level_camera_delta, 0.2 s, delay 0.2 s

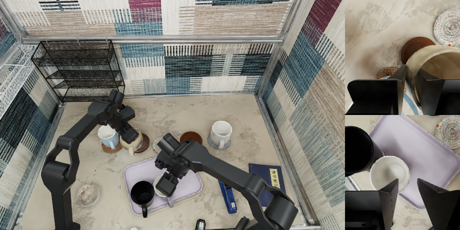R -16 766 319, -28 95 12, 53 4 85, 34. L -226 786 544, 18 95 26, 69 6 -72, 9. Camera 883, -1 78 63, 100 2 0

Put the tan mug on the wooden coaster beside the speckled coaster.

R499508503500501500501 L503502507500500501491
